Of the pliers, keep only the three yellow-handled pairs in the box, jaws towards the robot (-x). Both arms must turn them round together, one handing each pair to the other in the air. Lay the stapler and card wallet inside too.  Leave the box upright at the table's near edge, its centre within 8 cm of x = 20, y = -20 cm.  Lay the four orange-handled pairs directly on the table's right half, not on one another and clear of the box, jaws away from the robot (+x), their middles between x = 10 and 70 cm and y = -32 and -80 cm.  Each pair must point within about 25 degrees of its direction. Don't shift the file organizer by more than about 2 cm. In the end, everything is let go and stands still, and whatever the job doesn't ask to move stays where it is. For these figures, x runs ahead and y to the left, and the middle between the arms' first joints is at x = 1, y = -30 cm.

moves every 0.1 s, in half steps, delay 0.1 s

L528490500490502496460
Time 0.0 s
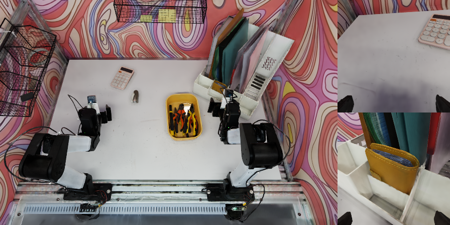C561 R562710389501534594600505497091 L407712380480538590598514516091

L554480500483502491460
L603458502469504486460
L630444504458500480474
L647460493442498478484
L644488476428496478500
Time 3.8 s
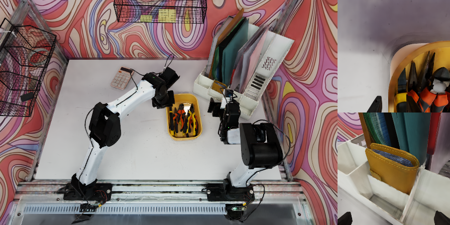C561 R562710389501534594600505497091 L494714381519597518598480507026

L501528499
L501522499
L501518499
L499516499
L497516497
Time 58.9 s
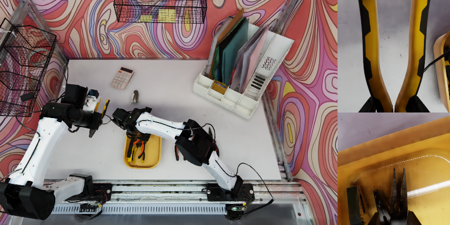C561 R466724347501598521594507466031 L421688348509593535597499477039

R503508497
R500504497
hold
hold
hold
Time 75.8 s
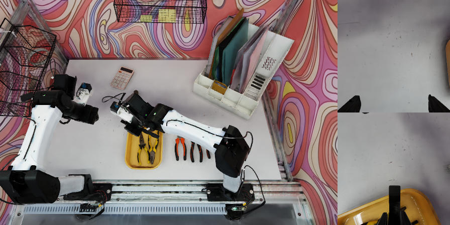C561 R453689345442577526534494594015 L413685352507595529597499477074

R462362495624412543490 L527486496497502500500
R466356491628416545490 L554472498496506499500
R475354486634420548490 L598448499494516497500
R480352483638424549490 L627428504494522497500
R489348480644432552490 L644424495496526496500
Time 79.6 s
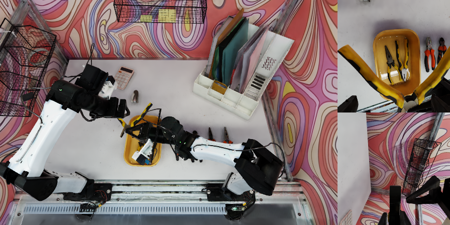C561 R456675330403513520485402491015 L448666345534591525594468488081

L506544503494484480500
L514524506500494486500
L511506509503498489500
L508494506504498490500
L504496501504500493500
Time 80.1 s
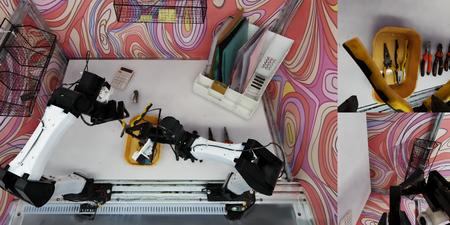C561 R456675330403513520485402491014 L448673345538589524592461500081

L503498500503500494500
L503498497503500494500
hold
hold
hold
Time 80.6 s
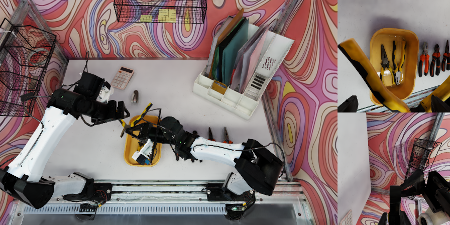C561 R456675330403513520485402491014 L448673345540588525591458499081

hold
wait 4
L510502510501512501500
L521500519503526503500
L537498526504540504500
L545492529507550504500
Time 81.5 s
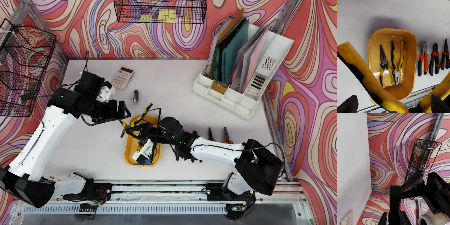C561 R456675330403513520485402491014 L449673346542588524591458497081

L552490519507556504500
L555488507508558506500
L559488498508560506500
L559490492508560506500
L552496485510554513500
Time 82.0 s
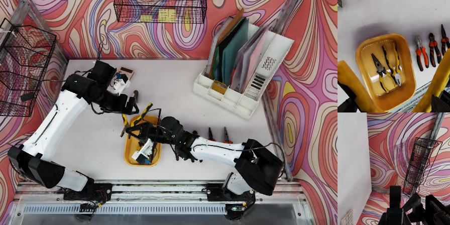C561 R456675330403513521485402491014 L459671352545588515586461467081

L547500482511548520500
L533508485515532530500
L518514490520516537500
L506518497522506543500
L500518503524498544500
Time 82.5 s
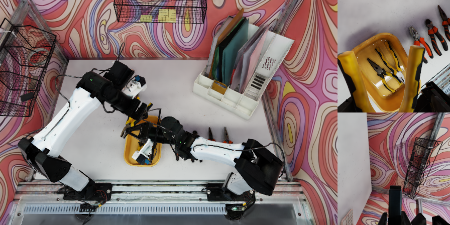C561 R456675330403513521485402492014 L468672348537592513579475444081

L496514510518496533500
L491510511511494523500
L489508508504496516500
R499496501 L491508506501498513500
R499496501 L497508503500500508500
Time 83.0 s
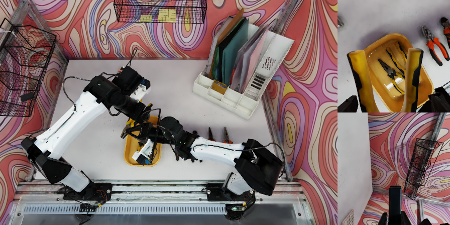C561 R456675330403514520484402492014 L468673349526594521582490443081

R499496501 L499508501500500508500
R500496503 L499506499499500507500
R500494503 L499502499
R500494500 L497502497
R500494500 L499502496
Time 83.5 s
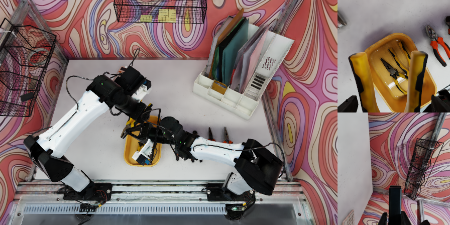C561 R456676330403514520484402492014 L468673349523595522582493444081

R500494500
R500494500
R500494500
R500494500
R500494500
R500494500
R500494500
R500494500
R500496500
R500496500
R500496500
R500496500
R500496500
R500496500 L499500499500502500460
R500496500 L499500499500502500460
L500500500500502500460
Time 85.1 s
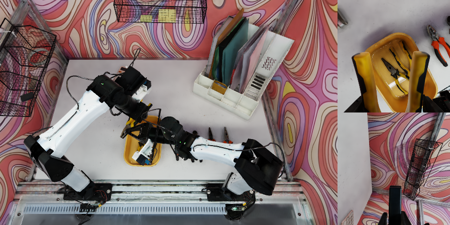C561 R456675330403513520485402492014 L468674349522595522583494444057

L500500500500500500460
L499500499500500500460
L500500500500500500460
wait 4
R501500501500500500527
R501500501500500500527
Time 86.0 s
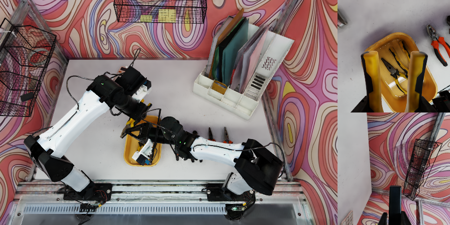C561 R456675330403513520485402492014 L468674349522595522583494444051

R500502500499500499521
R501506501 L504496499
R501508501 L504496499
R501506501 L504496499
R527504496 L475502500501496499490
R554500492 L446508502501490499490
R561510499477524503500 L395518502501480501490
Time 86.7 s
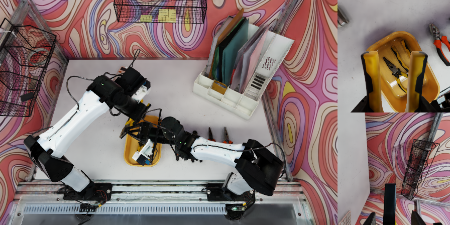C561 R457673329403511519487401490039 L466675349520595522583495445051

R555530510455544505500 L359516507504472501490
R530564524429566508500 L340512512508468503490
R512596533411578506500 L340506520514470500490
R507610538401588508500 L346508526517472500490
R511620551395594508500 L347512530517472503490
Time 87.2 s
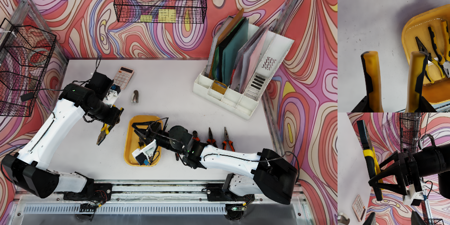C561 R463668331411505545502401516039 L436682347512597520593496464051

R512620555394598506500 L373508530517480503490
R517616554397602506500 L395502530517486503490
R521620541397600506500 L442492529518496502490
R529632530395600502500 L473486527517500500490
R537642514395598499500 L491482523517502500490
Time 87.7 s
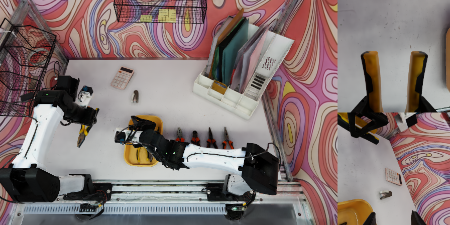C561 R459673342442529576540429558039 L413687349507597522598498478051

R541646502394598495500 L496482521514500500490
R548648486395596494500 L494482520514498500490
R555648476393596491500 L493482518514498500490
R562646467390596491500 L494484517513498502490
R565640461387596491500 L496486513510498501490
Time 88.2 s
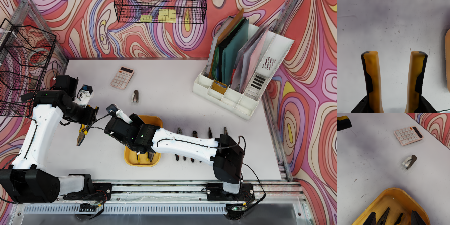C561 R454681347470562572577471557039 L413686350507597525597498477051

R568634452390592491500 L496492510
R564628442391588489500 L496496507
R554634435410566482500 L496496504
R544638434428546478500 L497498503
R544618434448526473500 L496498501
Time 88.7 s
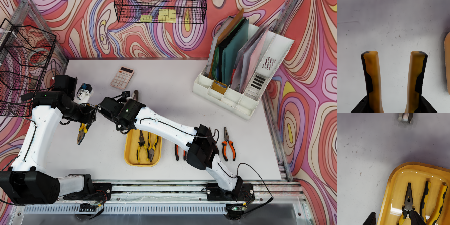C561 R455695350487592537599509513039 L413685351508596529597499476051

R541590442462514473500 L497498503
R544570451472506472500
R544566456475504472500
R546566458476502470500
R546564458478500469500
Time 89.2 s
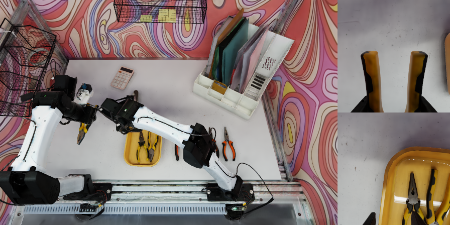C561 R455700348488595529599511504039 L413685351507596529597499477051

R544560462479500470500
R538546468485500476500
R530522476489500483500
R518502485494500491500
R509494494
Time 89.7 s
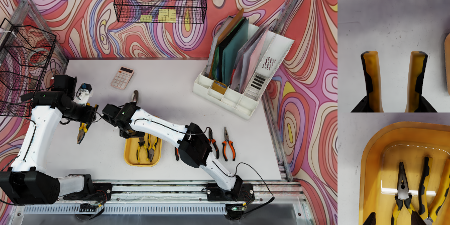C561 R460709343499598520600500503039 L413684351507595529597499477051

R503494500
R499494501
R496492504
R496494504
R496494504
R496494504
R496494504
R497494503
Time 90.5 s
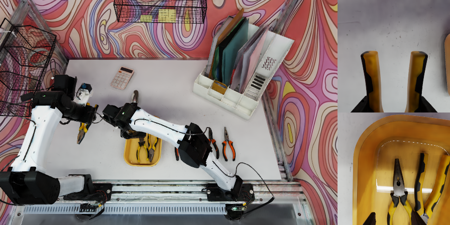C561 R461709343501598519600498503039 L413684351507595529597500477051

R497496503
R497496503
R499496501
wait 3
R508528503501494499493
R514552506501490499493
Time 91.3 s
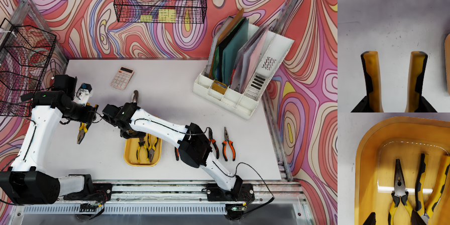C561 R461708343501598519600499503040 L413684351507595529597499477051

R518568507501486499495
R513552513503486503500
R498518516506488509500
R491502517507492513500
R491500514506496511500
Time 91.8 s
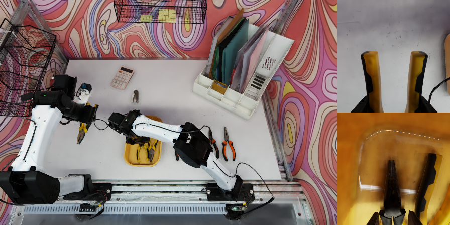C561 R464723341505598517599494509033 L413685351507595529597499477051

R497506508504498507500
R501508507
R503510506
R506512506
R507514504
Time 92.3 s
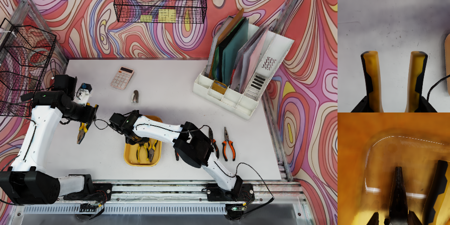C561 R462725343500598519599498510033 L413685351507595529597499477051

R508518503
R508514503
R507510504
R508506503
R508504503
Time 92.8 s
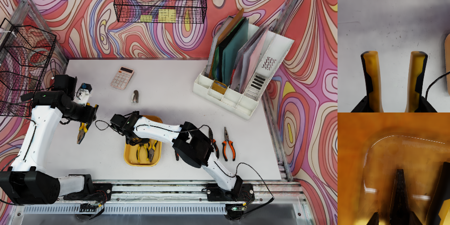C561 R462727343499598520599499510033 L413685351507595529597499477051

R508504503
R508504503
R508504503
R506500503
R507500501
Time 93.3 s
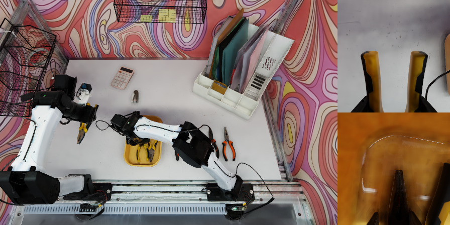C561 R463728343499598520599499511033 L413685351507595529597499477051

R507500501
R506500500
R504500501
hold
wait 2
R501500499500500500468
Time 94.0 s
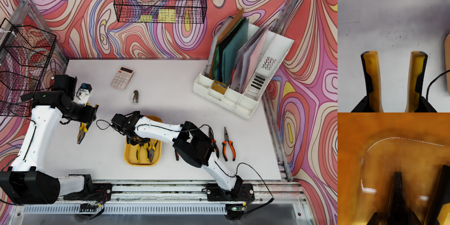C561 R463728343499598520599499511033 L413685351507595529597499477051

R501500499500500500468
R499500499500500500480
R500500500500500500480
R500500500500500500480
R499468499
R499438499
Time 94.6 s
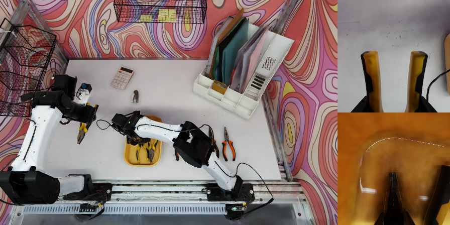C561 R463728343499598520599499511021 L413685351507595529597499477051

R499390499
R494350503
R511336526500510520490
R536340546496522532490
R579374580487542558490 L528510495497498503490
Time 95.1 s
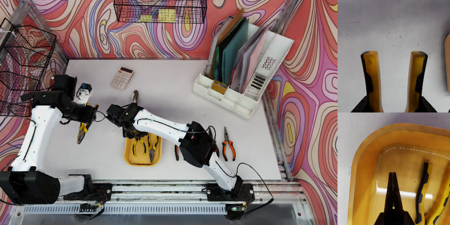C561 R461712345497598520600501510021 L413685351507595529597499477051

R593398611484558580490 L555522490494496506490
R604414611488562599490 L599540484490490510490
R593410611496560613490 L625560475486482511490
R587400585512548620490 L635574471482472515490
R586382570526540623490 L630578473481464518490
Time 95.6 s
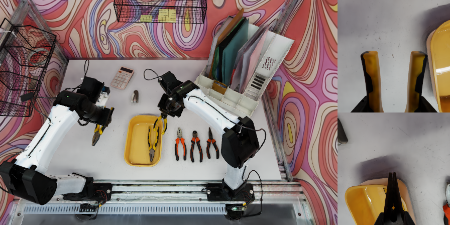C561 R493698364470594518588535467021 L428687350505596527596503473051

R593374540540528618490 L619574478487462518490
R597366522552522612490 L615564488494464514490
R575374508554510592490 L593548495501470510490
R554382503553500574490 L576542498504476507490
R508396509546490550490 L535524499503482506490
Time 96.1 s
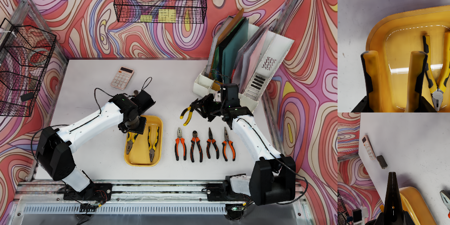C561 R526689367433556549532581452021 L460704346494598516598509483051

R483414508535484533490 L506510497501486507490
R470428507528482520490 L486500497501490507490
R476438507524484516490 L482498496500494508490
R480446506520488511490 L480500494500496508490
R482452507518490510490 L482502493497498508490
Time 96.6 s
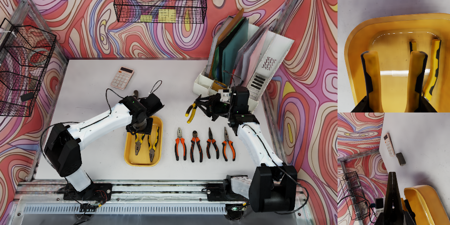C561 R527683368426540553521590461021 L465706346493598518599509489051

R484456507518492507490 L483502491497498508490
R489462506516494504490 L486502491497500506490
R491472506511496503490 L490502493
R496480504507498501490 L493502496
R499484504 L496502496
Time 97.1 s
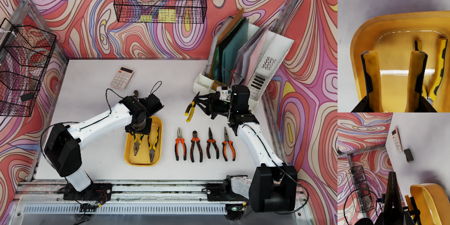C561 R525679368422534552518593467021 L463706345490598518599512489051

R500490503 L497502497
L497502497
hold
R501504501
R501504501
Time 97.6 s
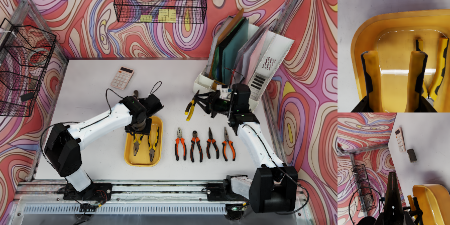C561 R525677369422533553518593469021 L463706345490598517599512489051

R501504501
R501504501
R501504501
R501504501
R501504501
R501504501
R501504501
R501504501
R501504501
R500504500 L499526501501496499490
R500504500 L496554501503492500490
L494570503501490501490
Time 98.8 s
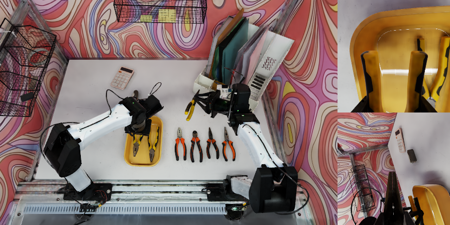C561 R525676369422533553518593469021 L462708344489598517599512489051

L499566510503488500490
L506542517506490497490
L507542516504492499490
L506544511503494500490
L503548509500494503490
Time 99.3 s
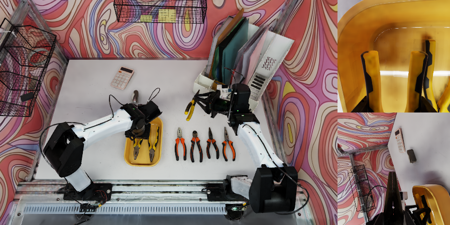C561 R525677369422533553518593469021 L461716344490598518599511492051

L501548507499494504490
L501542507499494504490
L501538507500494503490
L500536506
L499538504
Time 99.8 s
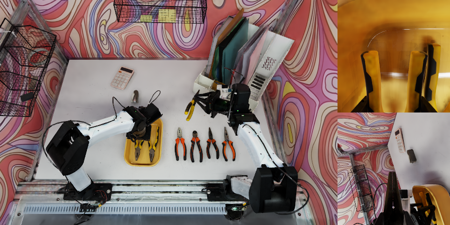C561 R525677369422533553518593469021 L462721345491598518599511493051

L499536504499496504490
L497532503499496504490
L497524503499496504490
L497522503499496504490
L497520503497496506490
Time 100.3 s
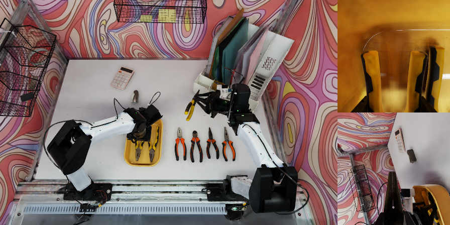C561 R525677369422533553518593469021 L462724345491598519599510493051

L497520503497496506490
L496516501499496504490
L499506504
L500500503
L500500503
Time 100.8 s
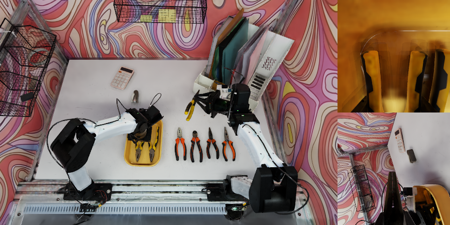C561 R525677369422533553518593469020 L462726345489598518599513494051

hold
hold
L500500500499500501514
L500500500497500500510
L500500500497500500509
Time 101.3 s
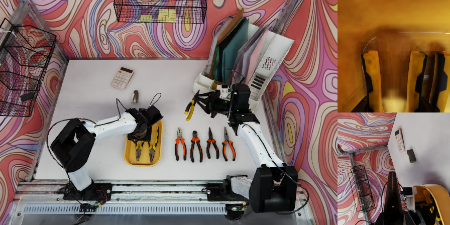C561 R525677369422533553518593469020 L461726345489598518599513495051

L501500499
hold
hold
L503474497
L501446496
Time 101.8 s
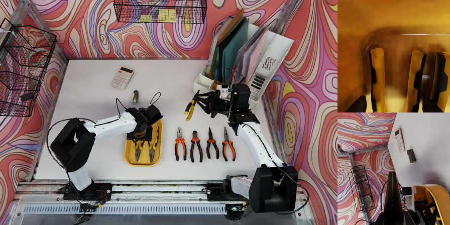C561 R525677369422533553518593469020 L461726346488598518599513495061

L503400497500502497500
L500368494
L525382506503528477500
L549412513505554459500
L566464519510578448500
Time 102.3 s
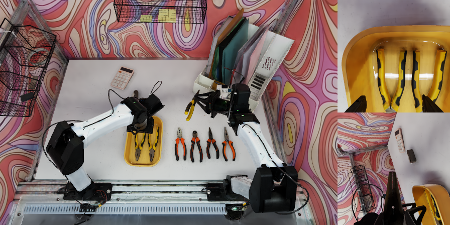C561 R525677369422533553518593469021 L465708349495598520599507491061

L587490532519594436500
L597488536534602432500
L606468545550606428500
L601438546568606427500
L597418545581606428500
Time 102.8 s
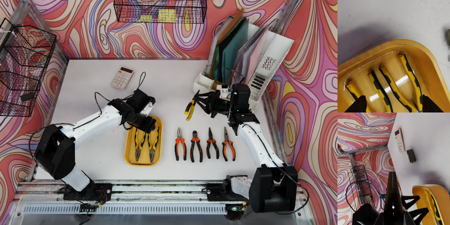C561 R525677369422533553518593469021 L474709353535591520581481445061

L582402535594602433500
L571394526602600436500
L555386513611594441500
L545380503616590444500
L533376490623584449500
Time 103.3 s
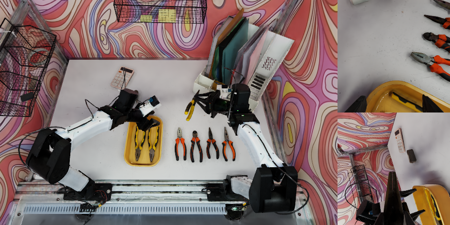C561 R525677369422533553518593469021 L483703358571566524539491409061

L521376479629580451500
R473498498506490506490 L509380463635576454500
R445496498510480510490 L499382453637572457500
R401492491518464521490 L491388439640568460500
R370484482525452528490 L482394431643564463500
